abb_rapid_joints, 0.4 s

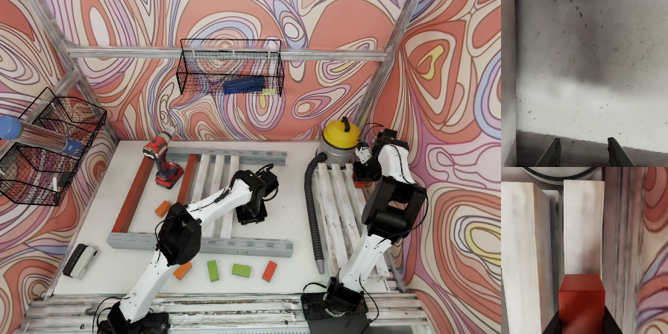R joints -29 113 98 -61 -6 -22, 386 -506 125, 26 -3 -96, -12 -99 0, 29. L joints -53 142 128 -77 0 -59, 291 -75 47, 0 1 -100, 10 -99 -1, 38. Camera -118 -16 872, 63 -8 -77, -12 -99 1
T_ROB_R: MoveAbsJ [-29.4,113.3,98.5,-61.0,-5.9,-22.4], vmax, fine, tool0;
T_ROB_R: g_MoveTo 28.9;
T_ROB_L: MoveAbsJ [-52.7,141.5,128.4,-76.7,-0.5,-58.5], vmax, fine, tool0;
T_ROB_L: g_MoveTo 38.2;

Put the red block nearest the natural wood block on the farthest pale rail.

T_ROB_R: MoveAbsJ [-29.2,113.8,95.6,-58.5,-5.3,-22.3], vmax, fine, tool0;
T_ROB_R: g_MoveTo 0.0;
T_ROB_L: MoveAbsJ [-43.5,125.0,118.4,-80.3,-1.3,-34.2], vmax, fine, tool0;
T_ROB_L: g_MoveTo 57.7;
